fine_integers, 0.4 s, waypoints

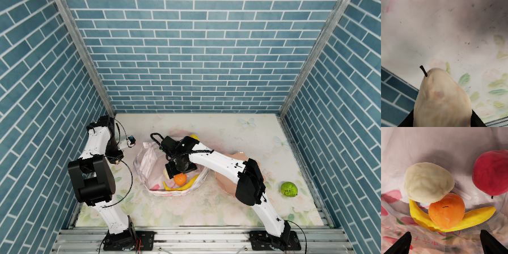R 262 98 104, 10 12 -99, 39 -92 -7, 85. L 331 422 112, 2 15 -99, -75 -65 -11, 54. Camera -125 53 886, 65 0 -76, 0 -100 0
26213,9765,10355,-29808,-5944,-1907,8505,33112,42213,11156,-27277,12391,680,5394

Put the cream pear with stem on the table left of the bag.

25629,9197,10351,-30162,-5946,-1603,8386,34250,43336,10887,-27314,10543,-296,4672
